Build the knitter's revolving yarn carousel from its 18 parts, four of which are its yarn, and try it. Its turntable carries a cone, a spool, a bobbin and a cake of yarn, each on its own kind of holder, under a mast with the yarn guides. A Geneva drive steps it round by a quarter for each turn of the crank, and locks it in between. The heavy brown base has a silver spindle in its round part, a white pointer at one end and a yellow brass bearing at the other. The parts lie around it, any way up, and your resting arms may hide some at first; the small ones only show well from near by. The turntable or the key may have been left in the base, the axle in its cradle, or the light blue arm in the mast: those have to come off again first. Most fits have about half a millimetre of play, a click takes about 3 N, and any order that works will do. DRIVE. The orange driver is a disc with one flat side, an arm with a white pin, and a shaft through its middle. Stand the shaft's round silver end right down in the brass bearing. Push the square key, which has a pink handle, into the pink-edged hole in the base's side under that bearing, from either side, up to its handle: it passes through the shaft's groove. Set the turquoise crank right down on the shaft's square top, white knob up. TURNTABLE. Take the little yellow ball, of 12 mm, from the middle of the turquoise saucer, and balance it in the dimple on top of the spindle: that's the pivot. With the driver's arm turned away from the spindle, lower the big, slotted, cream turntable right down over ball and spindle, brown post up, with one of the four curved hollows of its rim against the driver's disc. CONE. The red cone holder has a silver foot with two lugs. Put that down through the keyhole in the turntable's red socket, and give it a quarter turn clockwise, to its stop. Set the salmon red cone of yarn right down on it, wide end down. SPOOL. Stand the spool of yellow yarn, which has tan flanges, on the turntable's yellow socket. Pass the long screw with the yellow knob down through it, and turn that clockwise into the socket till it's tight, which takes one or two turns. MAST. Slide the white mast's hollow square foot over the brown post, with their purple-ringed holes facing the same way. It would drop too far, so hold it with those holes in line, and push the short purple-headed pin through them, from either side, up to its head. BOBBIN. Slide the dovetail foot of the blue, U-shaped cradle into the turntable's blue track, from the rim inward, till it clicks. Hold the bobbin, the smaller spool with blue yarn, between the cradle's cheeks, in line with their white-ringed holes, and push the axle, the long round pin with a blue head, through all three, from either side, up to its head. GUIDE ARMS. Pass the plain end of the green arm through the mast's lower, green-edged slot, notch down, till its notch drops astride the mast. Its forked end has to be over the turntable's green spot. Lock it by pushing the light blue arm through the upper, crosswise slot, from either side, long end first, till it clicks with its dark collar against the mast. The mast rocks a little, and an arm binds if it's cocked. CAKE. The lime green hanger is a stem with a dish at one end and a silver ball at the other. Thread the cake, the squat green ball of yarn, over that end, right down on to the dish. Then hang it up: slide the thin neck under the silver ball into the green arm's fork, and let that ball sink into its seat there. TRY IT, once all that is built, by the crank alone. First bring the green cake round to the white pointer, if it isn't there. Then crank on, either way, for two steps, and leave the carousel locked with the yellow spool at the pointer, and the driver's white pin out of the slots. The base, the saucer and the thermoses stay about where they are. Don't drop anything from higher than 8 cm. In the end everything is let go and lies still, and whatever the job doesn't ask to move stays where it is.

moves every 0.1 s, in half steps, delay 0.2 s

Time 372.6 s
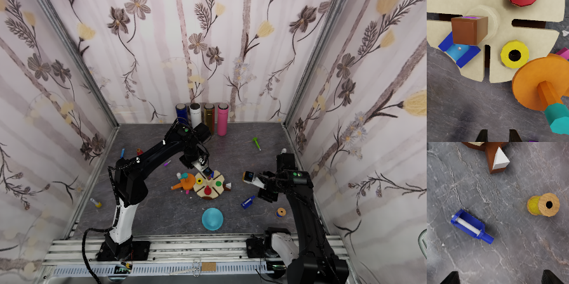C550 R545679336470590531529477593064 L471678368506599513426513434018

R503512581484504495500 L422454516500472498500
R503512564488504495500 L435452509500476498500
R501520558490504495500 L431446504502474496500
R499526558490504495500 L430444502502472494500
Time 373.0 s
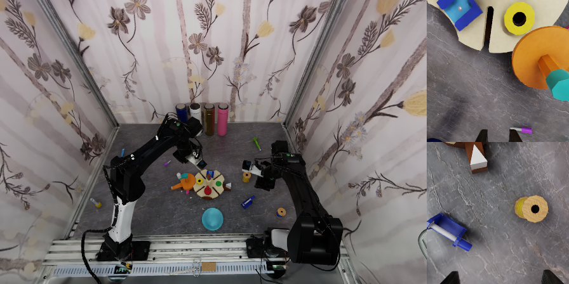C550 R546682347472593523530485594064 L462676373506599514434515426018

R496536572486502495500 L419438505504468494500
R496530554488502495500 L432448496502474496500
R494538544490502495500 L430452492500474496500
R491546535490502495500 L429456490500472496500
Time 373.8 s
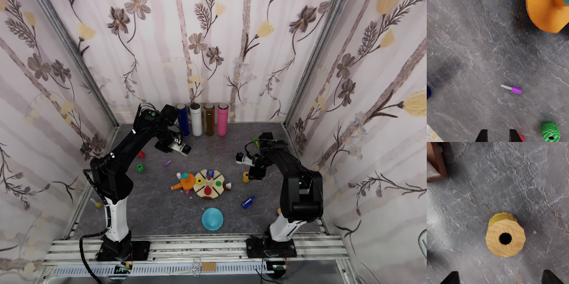C550 R543696363476597511529497596064 L442667381506597524455524414018

R500492500498500500500 L423458482500470496500
R500492498 L433462480500474496500
R500492498 L442466475498478496500
R500494496 L454470470498482498500
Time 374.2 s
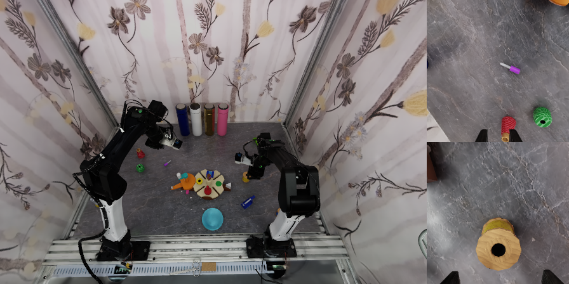C550 R543698365477597511530497595064 L431663383504596528467528410018

R501496492 L458470468498482498500
R501498492 L458472468498484498500
R501500492 L464474469498486498500
R500502494 L471478467496486498500
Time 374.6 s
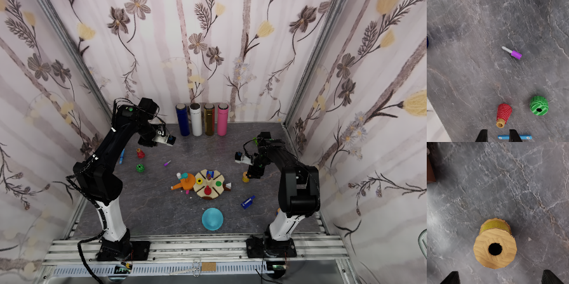C550 R543697365477597511530496595064 L425660383503595530475530408018

L474480470496488498500
L477480468496488498500
L475480468496488498500
L475478468496488498500
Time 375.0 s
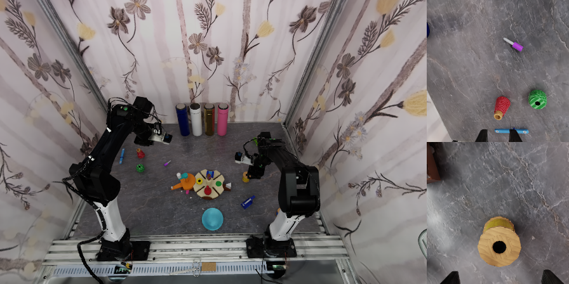C550 R543697365477597510530498596064 L421659383502595532479531407018

L481480466496490498500
L487482467496494498500
L493484465496494498500
L495484467496496498500
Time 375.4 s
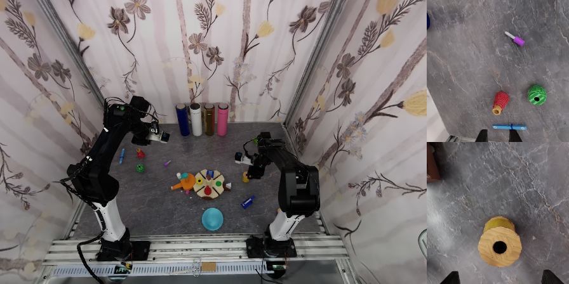C550 R543697365477597509530498596064 L418658384501595532482532407018

L495486467494496498500
L495486469496496498500
L494486471496496498500
L498492478
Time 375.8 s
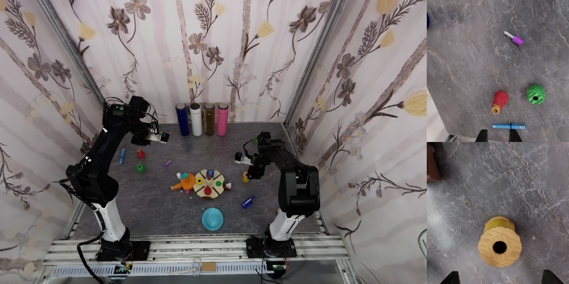C550 R543697365477597509530498596064 L418657382501595532482532407018

L501498488
L502506496
L502508500
L502506502
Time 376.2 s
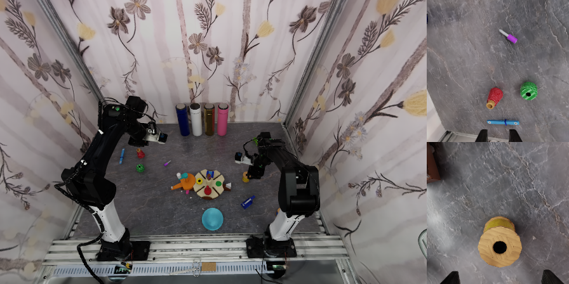C550 R543697365477597509530498596064 L417655379501595532484532407018

L502506502
L502504504
L502504504
L500504504
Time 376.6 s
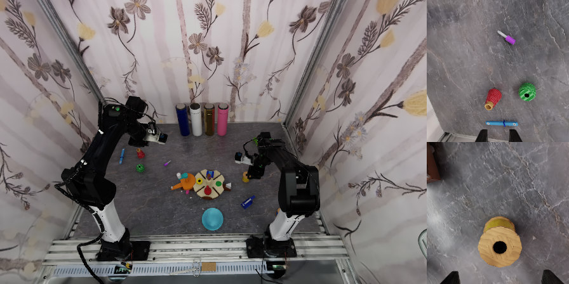C550 R543697365477597509530498596064 L417655379502595531484531406018

L500504504
L500504504
L500504504
L500504504
L500504504
L502502504
L502500502
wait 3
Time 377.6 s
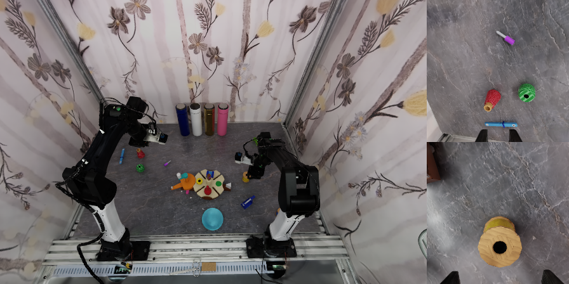C550 R543697365477597509530498596064 L417656379502595530484530406018

R494520501
R490538503500500498500
R488550505
R490546505
R491536509
R493526511
R493524509
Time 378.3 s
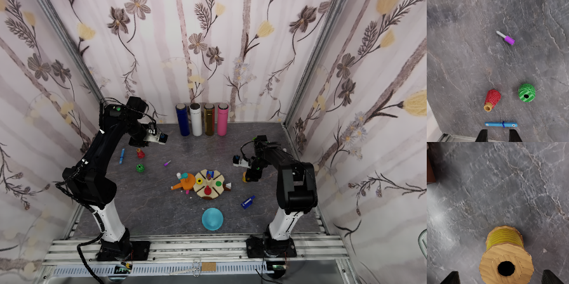C550 R542704364477597507529500596064 L417656379502595530484530406018

R494524505
R494524503
R494524503
R494524503
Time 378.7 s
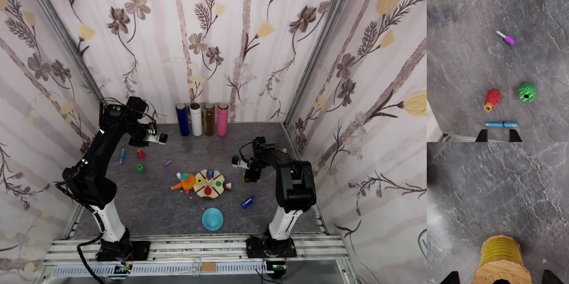C550 R541707365477597508529499596064 L417656379502595530484530406018

R496518504
R498512502
R498508502
R498506500
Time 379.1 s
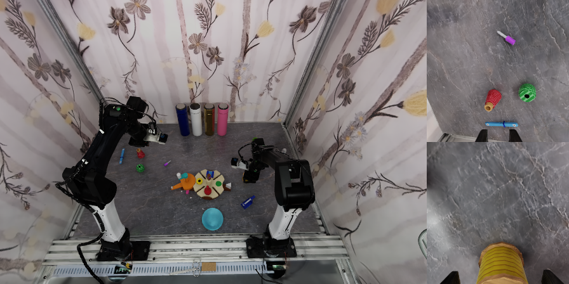C550 R540709365478597508529498596064 L417656379502595531484530406018

R500506500
R498506498
R498506498
R500504498
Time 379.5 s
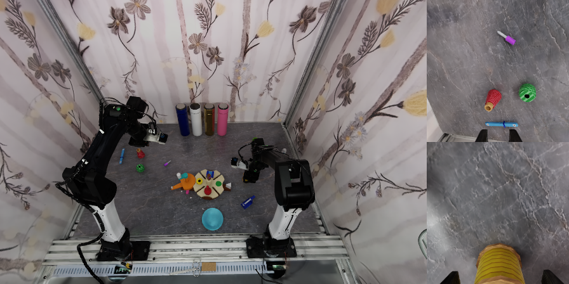C550 R540710366477597509529498596064 L417656379502595531484531406018

R500502500
hold
hold
hold
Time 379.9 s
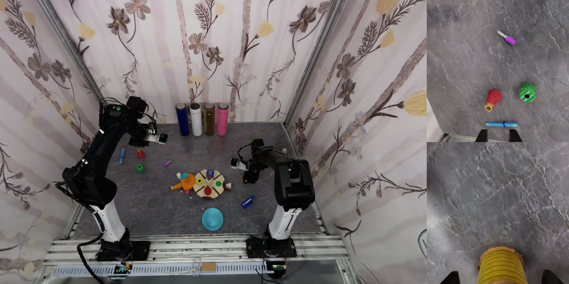C550 R540710366478597509529498596064 L417656379502595531484531406018

hold
R500500500500500498460 L515498489501498490500
R500500500500500498460 L530498480504496480500
R500500500500500500460 L542498453503494468500
R500500500500500500462 L548498428501494462500
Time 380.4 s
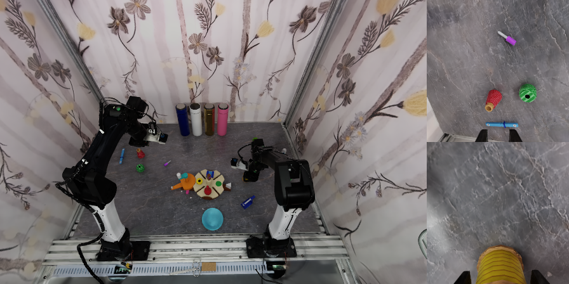C550 R540710366478597509529498596043 L418656379503595531485531406018

R500500500500500500462 L550494426501494460500
R498492498498502500462 L551498424501494460500
R497484494 L550508426499494460500
R497476492496502502490 L548518426495496461500
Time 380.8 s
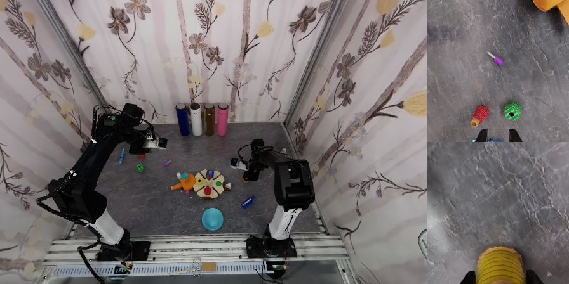C550 R540710366478597509530498595039 L422657369516593532492534406018

R482452504500504504490 L552520428495496461500
R467428515503508506490 L554524430495496459500
R457416529509508507490 L554526434493496461500
R447414538515508509490 L553524446493496461500
